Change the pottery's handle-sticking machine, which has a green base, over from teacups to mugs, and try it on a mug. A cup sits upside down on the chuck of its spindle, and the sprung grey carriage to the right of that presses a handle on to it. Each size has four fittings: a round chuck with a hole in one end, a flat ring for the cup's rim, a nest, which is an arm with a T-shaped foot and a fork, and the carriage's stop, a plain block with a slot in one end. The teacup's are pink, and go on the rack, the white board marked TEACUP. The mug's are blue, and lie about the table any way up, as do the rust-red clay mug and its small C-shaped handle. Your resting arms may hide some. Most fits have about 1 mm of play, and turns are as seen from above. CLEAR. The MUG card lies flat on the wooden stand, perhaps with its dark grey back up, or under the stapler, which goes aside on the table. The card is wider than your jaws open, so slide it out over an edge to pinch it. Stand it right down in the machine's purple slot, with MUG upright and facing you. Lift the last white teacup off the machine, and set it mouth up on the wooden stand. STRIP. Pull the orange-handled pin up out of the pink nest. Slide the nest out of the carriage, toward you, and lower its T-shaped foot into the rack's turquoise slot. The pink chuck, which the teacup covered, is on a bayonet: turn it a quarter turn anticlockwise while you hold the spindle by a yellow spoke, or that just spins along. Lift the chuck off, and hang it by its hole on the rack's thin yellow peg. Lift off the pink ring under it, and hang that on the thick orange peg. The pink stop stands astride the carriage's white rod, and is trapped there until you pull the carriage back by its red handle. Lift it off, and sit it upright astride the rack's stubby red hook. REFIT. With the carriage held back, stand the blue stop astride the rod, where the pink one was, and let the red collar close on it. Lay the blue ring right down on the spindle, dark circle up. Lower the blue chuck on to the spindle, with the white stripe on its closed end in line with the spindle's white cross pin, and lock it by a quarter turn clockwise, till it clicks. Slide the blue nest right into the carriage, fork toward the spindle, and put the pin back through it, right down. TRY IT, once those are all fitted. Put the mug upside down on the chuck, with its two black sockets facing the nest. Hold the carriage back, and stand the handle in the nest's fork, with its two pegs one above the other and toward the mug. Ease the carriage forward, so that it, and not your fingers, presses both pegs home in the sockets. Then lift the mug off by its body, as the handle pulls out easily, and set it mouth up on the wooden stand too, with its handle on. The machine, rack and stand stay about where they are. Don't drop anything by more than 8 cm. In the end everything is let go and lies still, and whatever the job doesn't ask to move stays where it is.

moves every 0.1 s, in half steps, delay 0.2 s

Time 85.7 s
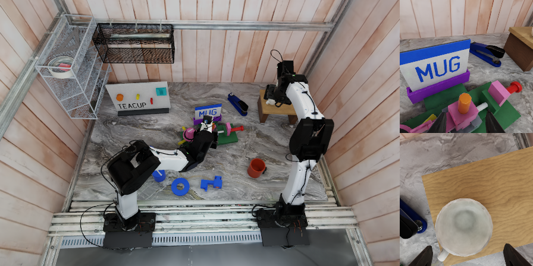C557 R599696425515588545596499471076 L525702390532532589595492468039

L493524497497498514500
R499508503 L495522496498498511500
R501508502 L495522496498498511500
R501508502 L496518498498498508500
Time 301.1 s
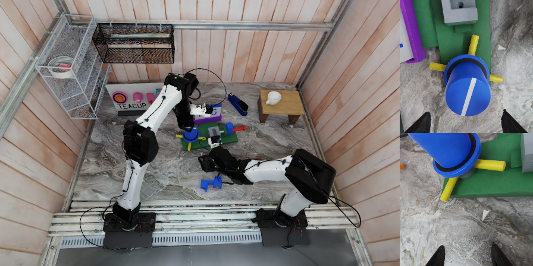C557 R515722358449567554586536537052 L499701388516599500511499401071

R562490387528370477510 L498508501
R557484386534372490505 L498506501
R548498392534390501500
R542508400533404510500
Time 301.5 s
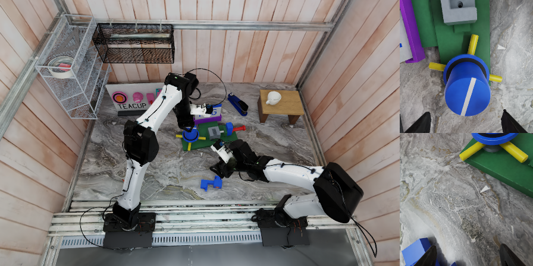C557 R528719350439572532558513580068 L499702388515599499511498401071

R534530410520428508500
R529538421509446506500
R510520443503464508500
R500502460501474509500
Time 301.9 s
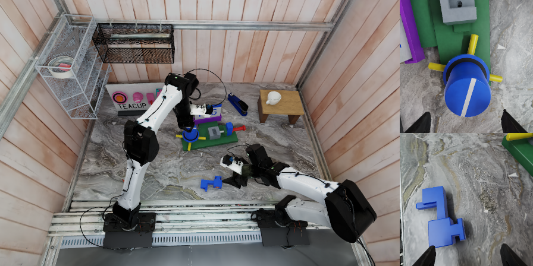C557 R537723340430570518525500597069 L499702388515599499510498401071

R492488477499482510500
R491484479499488510500
R492486481497490509500
R493488483497490509500
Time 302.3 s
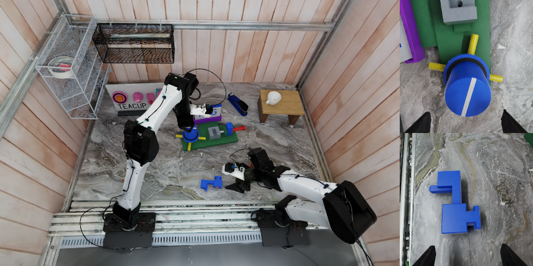C557 R539726336429569512515499599069 L499702388515599499510498401071

R495492484496492508500
R497496488495494503500
R499500491
R501500494
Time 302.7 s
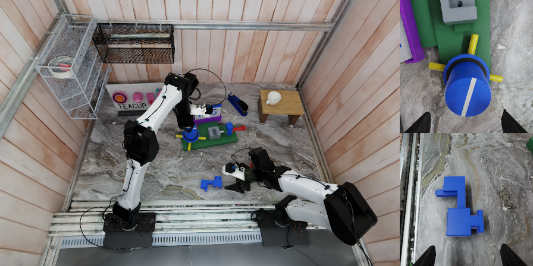C557 R538725334426566509512499599069 L499702388515599499510498401071

hold
hold
hold
R499498503
